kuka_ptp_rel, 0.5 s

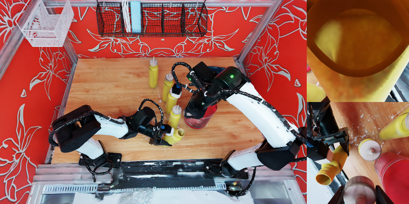R joints 47 84 97 -88 -9 -17, 168 -86 262, 5 28 -96, 90 -42 -8, 43. L joints -53 85 23 27 43 26, 103 -28 89, -18 -90 -41, -98 21 -2, 49. Camera -165 44 871, 51 3 -86, 8 -100 1

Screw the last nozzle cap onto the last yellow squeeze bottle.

R: PTP_REL {A1 2.63, A2 -3.24, A3 -3.95, A4 -0.17, A5 -1.18, A6 -1.13}
R: GRIP(38.6)
L: PTP_REL {A1 -0.04, A2 0.19, A3 -0.18, A4 0.50, A5 -0.03, A6 -0.26}
L: GRIP(45.1)
